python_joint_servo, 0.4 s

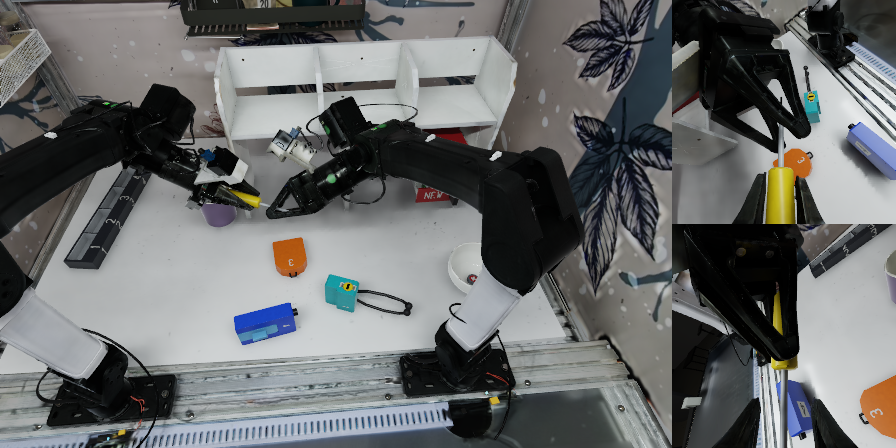R joints 32 88 69 -37 -57 -4, 228 0 227, -18 88 -43, 75 -16 -64, 37. L joints -24 87 79 -60 52 87, 246 48 241, -12 -81 -58, -88 36 -32, 19. Camera -227 -69 712, 65 -5 -76, -8 -100 -1
right.servo_j([0.558, 1.531, 1.208, -0.649, -1.001, -0.076])
right.gripper.move(0.037)
left.servo_j([-0.421, 1.525, 1.378, -1.043, 0.908, 1.527])
left.gripper.move(0.019)

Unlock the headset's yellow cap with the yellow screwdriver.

right.servo_j([0.564, 1.514, 1.204, -0.635, -0.982, -0.043])
right.gripper.move(0.000)
left.servo_j([-0.421, 1.525, 1.378, -1.042, 0.907, 1.525])
left.gripper.move(0.000)
